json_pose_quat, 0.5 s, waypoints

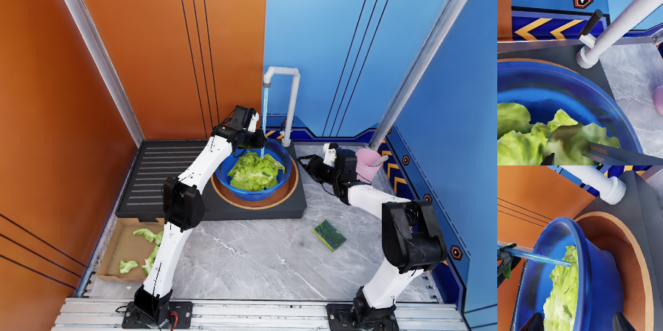R 479 -170 169, 73 58 -36, 5 -58 -82, 51. L 559 -8 204, 54 -52 -66, -30 -86 42, 32. Camera -121 31 860, 65 1 -76, 1 -100 0
{"right": {"position": [0.479, -0.170, 0.169], "rotation": [0.430, -0.810, 0.164, -0.364], "gripper": 0.051}, "left": {"position": [0.559, -0.008, 0.204], "rotation": [0.258, 0.909, -0.073, 0.318], "gripper": 0.032}}

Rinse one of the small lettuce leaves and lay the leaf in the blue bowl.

{"left": {"position": [0.564, -0.009, 0.207], "rotation": [0.257, 0.905, -0.075, 0.330], "gripper": 0.030}}
